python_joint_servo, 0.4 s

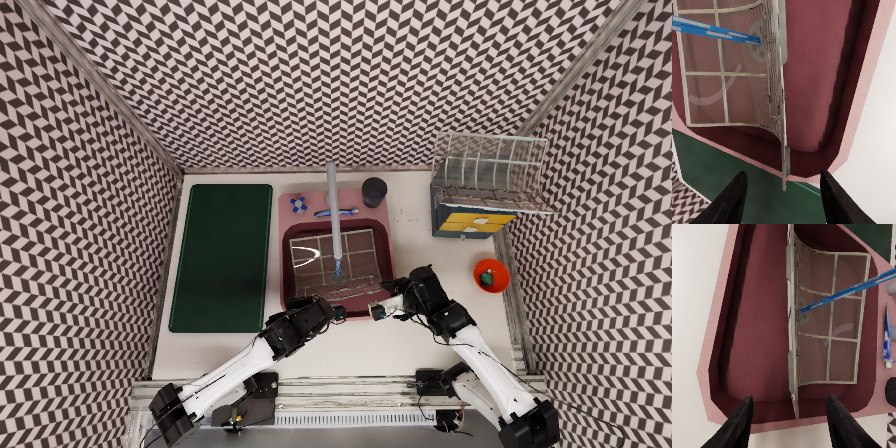R joints 27 67 47 -34 -22 -76, 242 -110 153, 31 58 -75, 86 18 49, 51. L joints -55 74 59 -55 -20 31, 207 113 150, 44 -6 -89, -89 -14 -43, 52. Camera 89 27 1150, 35 0 -94, -1 -100 0
right.servo_j([0.470, 1.168, 0.820, -0.590, -0.389, -1.323])
right.gripper.move(0.051)
left.servo_j([-0.965, 1.287, 1.024, -0.967, -0.343, 0.549])
left.gripper.move(0.052)

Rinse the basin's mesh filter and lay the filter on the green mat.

right.servo_j([0.473, 1.175, 0.816, -0.577, -0.387, -1.318])
left.servo_j([-0.959, 1.293, 1.019, -0.963, -0.342, 0.550])
left.gripper.move(0.051)
